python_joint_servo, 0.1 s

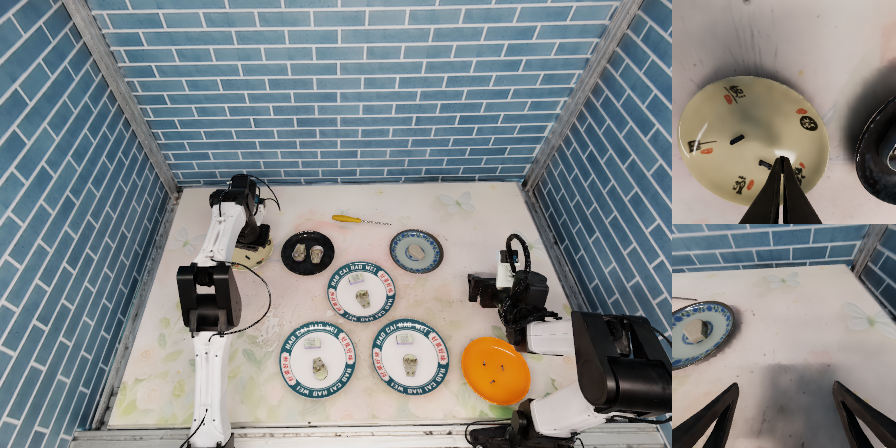R joints -11 90 20 38 -6 -2, 364 -357 48, 85 -5 -52, -8 -100 -3, 93. L joints -5 149 141 -72 0 9, 535 254 36, 15 -1 -99, -25 -97 -3, 4. Camera -78 74 899, 61 -5 -79, -10 -99 -1
right.servo_j([-0.184, 1.569, 0.356, 0.670, -0.104, -0.035])
right.gripper.move(0.093)
left.servo_j([-0.090, 2.605, 2.453, -1.256, 0.001, 0.154])
left.gripper.move(0.004)

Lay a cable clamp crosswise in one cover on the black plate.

left.servo_j([-0.117, 2.626, 2.595, -1.367, 0.007, 0.259])
left.gripper.move(0.000)
